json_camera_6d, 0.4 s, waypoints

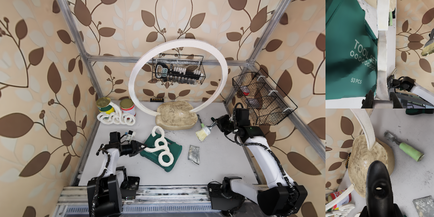R 333 83 819, -22 -8 97, 47 86 18, 25. L -111 235 818, 87 2 50, 41 -60 -69, 17. Camera 909, 4 -66 -75
{"right": {"position": [0.333, 0.083, 0.819], "rotation": [0.852, -0.501, 0.154, 0.473, 0.861, 0.184], "gripper": 0.025}, "left": {"position": [-0.111, 0.235, 0.818], "rotation": [-0.290, -0.796, 0.531, 0.406, -0.605, -0.685], "gripper": 0.017}}

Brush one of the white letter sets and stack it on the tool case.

{"right": {"position": [0.302, 0.152, 0.878], "rotation": [0.745, -0.535, 0.398, 0.516, 0.840, 0.165], "gripper": 0.014}, "left": {"position": [-0.119, 0.252, 0.832], "rotation": [-0.312, -0.712, 0.629, 0.293, -0.702, -0.649], "gripper": 0.000}}
